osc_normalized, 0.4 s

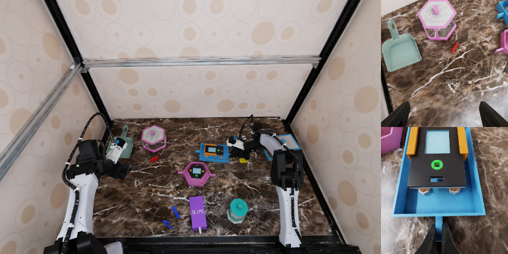R 501 -174 15, 7 70 -71, 99 -11 -1, 8. L 320 344 198, 61 -21 -77, -40 -91 -7, 86. Camera -109 38 907, 67 2 -74, 2 -100 -1

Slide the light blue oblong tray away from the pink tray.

[0.014, -0.104, -0.004, -0.003, -0.005, 0.020, 1.00, 0.000, 0.000, 0.000, 0.000, 0.000, 0.000, -0.82]
